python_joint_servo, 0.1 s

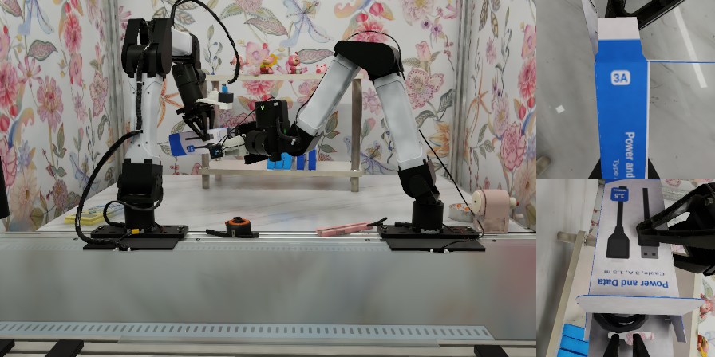R joints 70 109 50 54 39 -96, 269 117 181, 86 51 -6, -3 17 99, 9. L joints -8 103 98 -89 20 106, 306 205 188, -10 -33 -94, -92 38 -4, 21. Camera -1071 -17 333, 98 4 -19, 4 -100 -1
right.servo_j([1.221, 1.900, 0.876, 0.948, 0.685, -1.681])
right.gripper.move(0.009)
left.servo_j([-0.134, 1.793, 1.717, -1.547, 0.350, 1.843])
left.gripper.move(0.021)

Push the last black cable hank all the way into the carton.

right.servo_j([1.219, 1.901, 0.873, 0.938, 0.675, -1.674])
left.servo_j([-0.186, 1.790, 1.719, -1.549, 0.330, 1.760])
left.gripper.move(0.019)
